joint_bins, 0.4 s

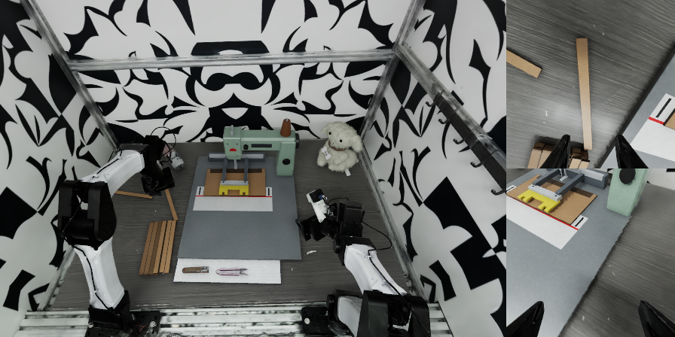R joints -8 61 22 -2 -29 -22, 295 -261 105, 71 39 -59, 48 -88 0, 89. L joints -6 117 94 -56 0 -29, 428 253 83, 16 -3 -99, 37 -92 8, 41. Camera -132 -77 875, 64 0 -77, -2 -100 -2

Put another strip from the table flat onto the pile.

128 128 128 128 128 128 255 127 146 138 125 127 126 120
